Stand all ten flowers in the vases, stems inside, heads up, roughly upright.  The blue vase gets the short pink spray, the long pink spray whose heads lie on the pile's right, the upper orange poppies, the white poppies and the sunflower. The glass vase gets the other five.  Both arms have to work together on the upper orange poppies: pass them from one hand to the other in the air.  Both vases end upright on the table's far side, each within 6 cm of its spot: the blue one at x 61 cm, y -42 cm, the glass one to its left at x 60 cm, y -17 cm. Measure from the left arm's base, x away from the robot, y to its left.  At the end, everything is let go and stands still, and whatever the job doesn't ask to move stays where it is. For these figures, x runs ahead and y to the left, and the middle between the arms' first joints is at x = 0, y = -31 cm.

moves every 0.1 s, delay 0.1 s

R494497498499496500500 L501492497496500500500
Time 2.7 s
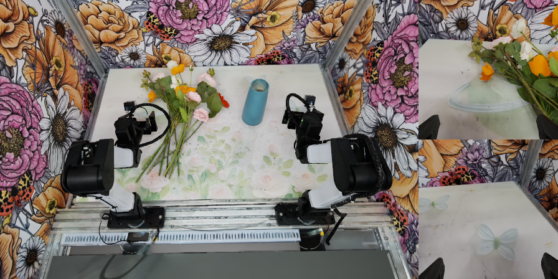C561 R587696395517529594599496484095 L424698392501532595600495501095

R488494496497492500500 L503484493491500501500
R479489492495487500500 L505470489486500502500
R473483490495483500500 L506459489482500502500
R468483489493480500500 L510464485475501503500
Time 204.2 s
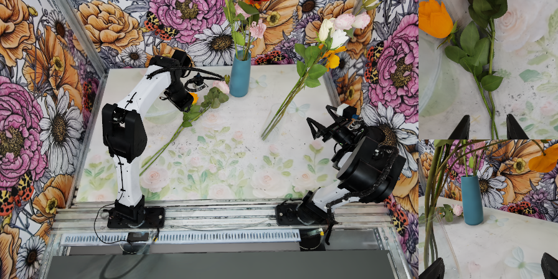C561 R592678376445501583583501555095 L470692392511599509568499427037

hold
hold
L503511503500500500500
L506523504500501500500
L509536507500502499491
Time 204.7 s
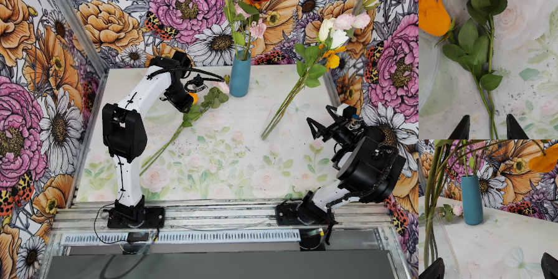C561 R592678376445501583583501555095 L470694391510599508568499427037

L512543510501503499491
L514538512503504499494
L515535514505504498494
L515530514505504497494
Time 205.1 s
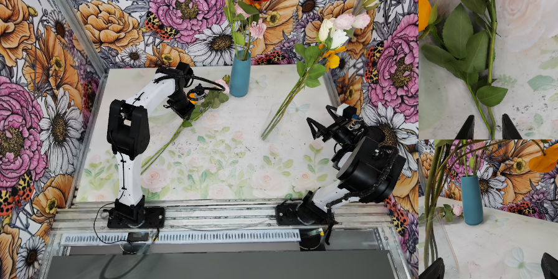C561 R592678376445501583583501555095 L470708392509599505568497427025

L515523512505504498500
L515520510504504498500
L514518508504504498500
L513517506503504498500
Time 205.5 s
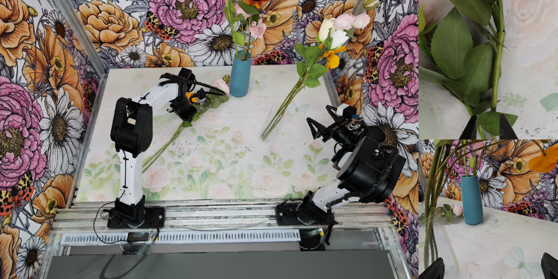C561 R592678376445501583583501555095 L472715395510599507568498427022

L511513505503504498500
L511511504503504499500
L511509504503504499500
L511509503502503499500
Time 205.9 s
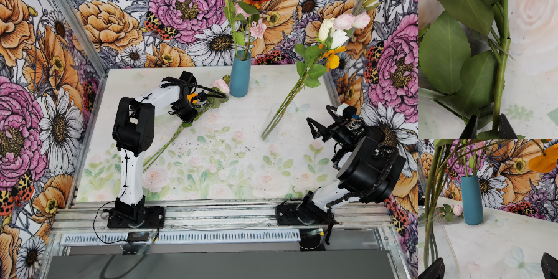C561 R592678376445501583583501555095 L472719395510599508568499426022

L510511503502503499500
L509511502501503499500
L509511502501503499500
L509508502502503499500
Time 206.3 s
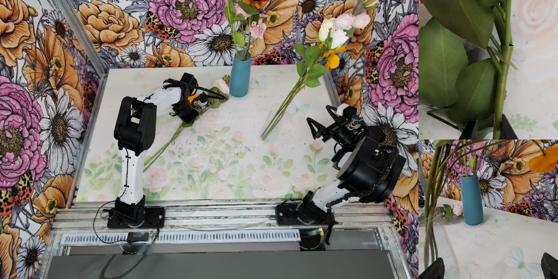C561 R592678376445501583583501555095 L473722396510599507567499426022

L509505501502503499500
L509502501502503499500
L509501502502503499500
L509500501501503499500
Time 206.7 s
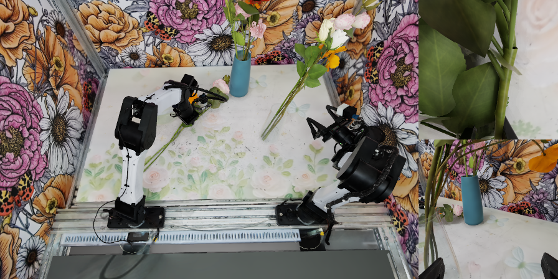C561 R592678376445501583583501555095 L473723396510599508567499426022

L508501501501503499477
L507501501501503499477
L505499502501502499493
L504499502
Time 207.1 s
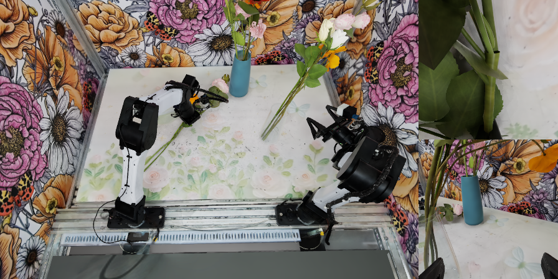C561 R592678376445501583583501555095 L474723396510599508566499425001

L504499502
L504499502
L504499502
L503499502
L502499502
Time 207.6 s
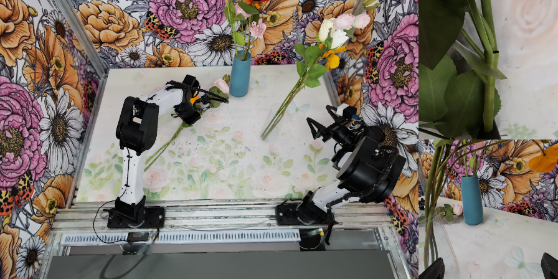C561 R592678376445501583583501555095 L475723396510599508565499424001

L502499502
L501499502
L501499502
L501499502
L501499502
L501499502
hold
L498488498501500498500
L494477496502500498500
L490466491503499496500
L486455486505499495500
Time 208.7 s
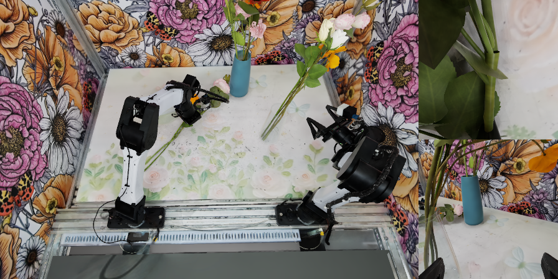C561 R592678376445501583583501555095 L476722396513599508565498424001

L475444477508497493500
L465440472510496492500
L457440467511494491500
L457441465512494490500
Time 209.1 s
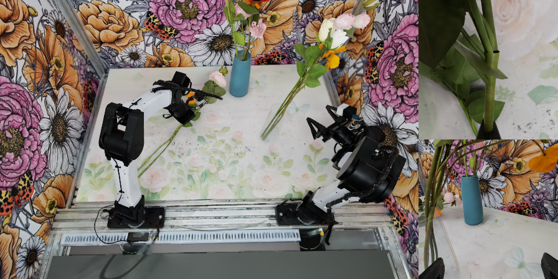C561 R592678376445501583583501555095 L469707388521596516567498426001

L460442464513495489500
L463442464513496488500
L471440468515497486500
L478440469516498485500
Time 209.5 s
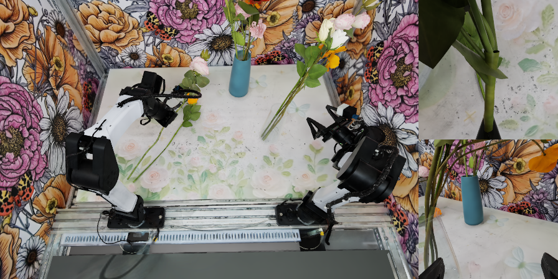C561 R592678376445501583583501555095 L456684379534587536573500431001

L489443472516500484500
L496446476515501484500
L501448480515502483500
L502449483515501483500
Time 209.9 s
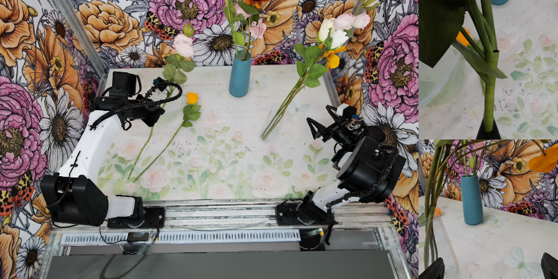C561 R592678376445501583583501555095 L455668374546574549573500431001

L506445487517501482500
L509440492519500482500
L515435499520499482500
L519430506521497482500
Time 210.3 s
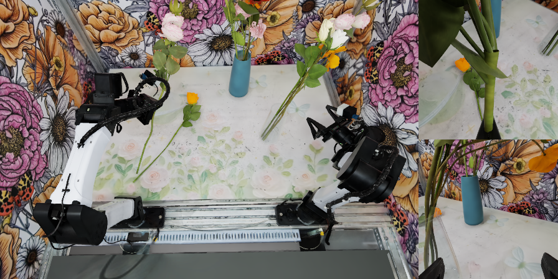C561 R592678376445501583583501555095 L457652371558556559572499430000

L525425513522496483500
L530418518524495485500
L531413522525493486500
L527415528524491487500
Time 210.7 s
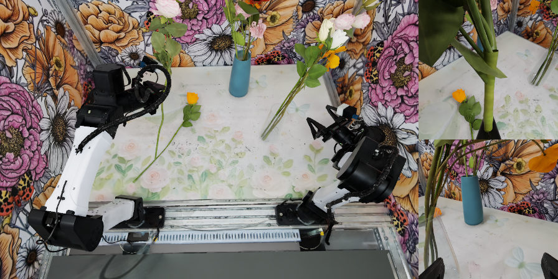C561 R592678376445501583583501555095 L469633375566536566570501429000

L525420530522489487500
L523421531522488487500
L522419528523488486500
L521415527524487486500
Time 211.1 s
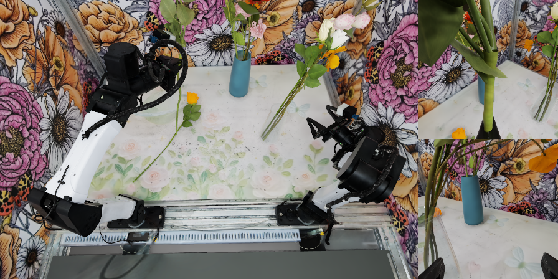C561 R592678376445501583583501555095 L482615384567519572572505431000

L519413525524487485500
L519412524524487484500
L517413523523488484500
L517414522523488484500
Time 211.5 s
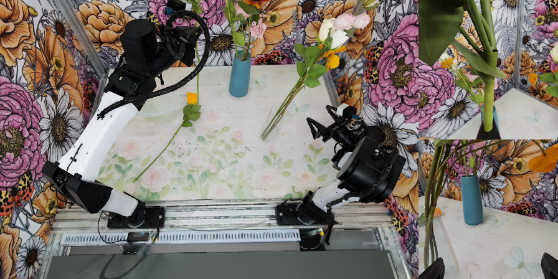C561 R592678376445501583583501555095 L495595393565498576576510436000

L517422524522489484500
L519431526522489484500
L515456529518490486500
L511476529515491488500
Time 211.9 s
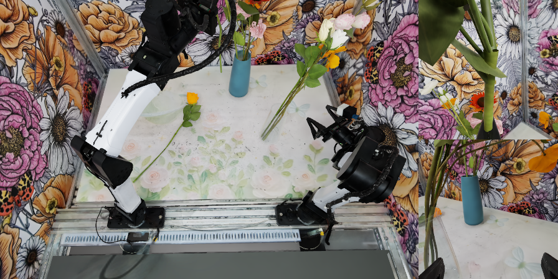C561 R592678376445501583583501555095 L508580406560476577580511441000

L504487524512492491500
L501489521512493491500
L500486518513494490500
L497481511513495490500
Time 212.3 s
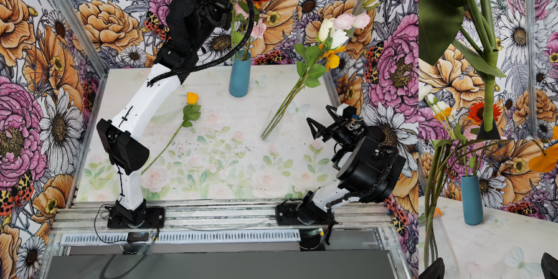C561 R592678376445501583583501555095 L514587415558473577581511443000

L495483509512495491500
L493485506511495492500
L491484505510495492500
L489483502509495493500
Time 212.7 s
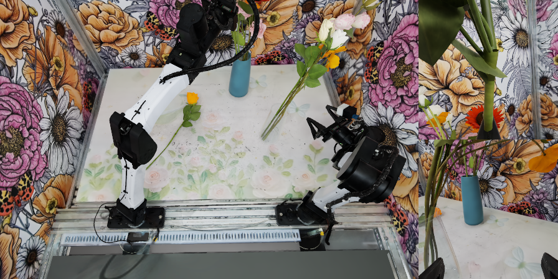C561 R592678376445501583583501555095 L517590420557467576582511443000

L489485502507495494500
L488486502506495495500
L488487502506495495500
L488489503505495495500
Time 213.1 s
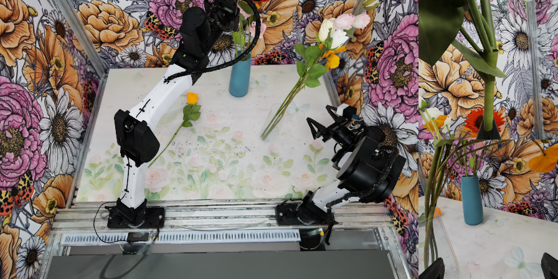C561 R592678376445501583583501555095 L518591422556465575582511444000

L489490503505495496500
L489491504504495496500
L489492504504495496500
L489490503504495496500
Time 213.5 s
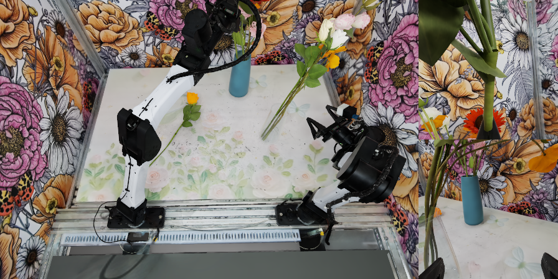C561 R592678376445501583583501555095 L519594423556464574582511444000

L488487500504495496500
L487484498504495496500
L486482498505495496500
L485483498504495496500
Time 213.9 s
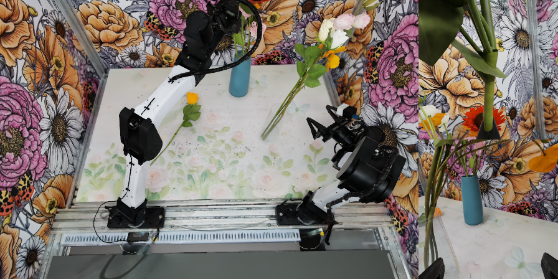C561 R592678376445501583583501555095 L519595424556464574582511444000

L486483498504495496500
L488485497504496497500
L490487497503497498500
L492489497502498498500
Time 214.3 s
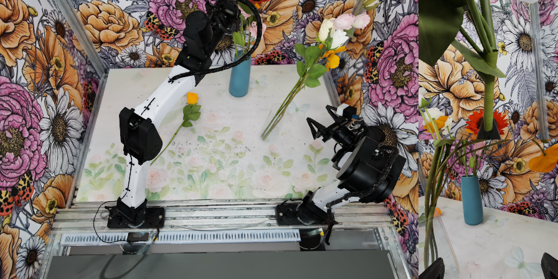C561 R592678376445501583583501555095 L518593424553461575584510446000

L494492497
L495493497
L496493497
L496494497
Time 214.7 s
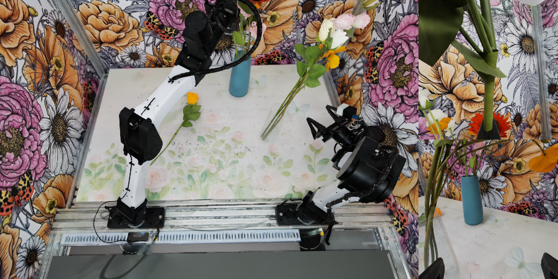C561 R592678376445501583583501555095 L517592424552460575584510447000

L497494497
L497494497
L498496497
hold
L501502500
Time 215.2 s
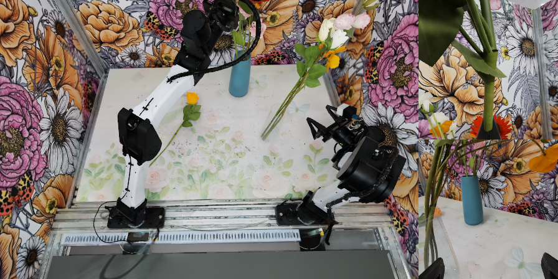C561 R592678376445501583583501555095 L516589423551458575585510448000

L502505502
L502505503
L502505503
L502505503
L501505503
L502505503
L501505503
L501505502
L504515503499500502500
L507525504498499503500
L510536505498499503500
